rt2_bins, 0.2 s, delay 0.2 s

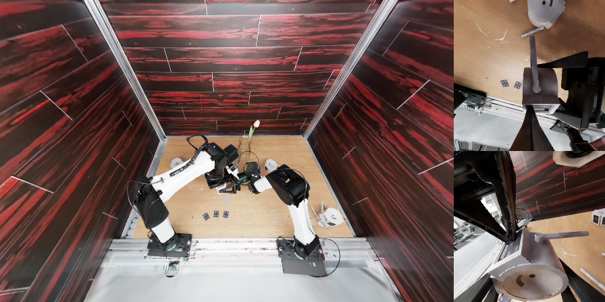R 245 77 125, -43 90 0, 85 40 -35, 72. L 227 86 175, -2 1 -100, 44 -90 -1, 0. Camera -58 26 795, 63 4 -78, 5 -100 -1

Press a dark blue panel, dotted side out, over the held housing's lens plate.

0 129 128 129 128 127 127 171 130 129 128 115 120 125 255
